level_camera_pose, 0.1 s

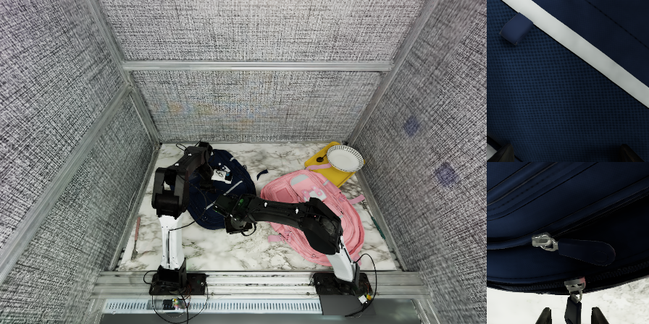R -31 842 327, -14 99 9, 97 12 22, 29. L -134 840 545, 29 96 0, -18 5 -98, 76. Camera 886, 0 77 64, 100 0 0
R492711332486599509597512522029 L466710386529596500482505402076

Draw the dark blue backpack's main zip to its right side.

R492710332486599509597512522028 L467716382530595491480497402076
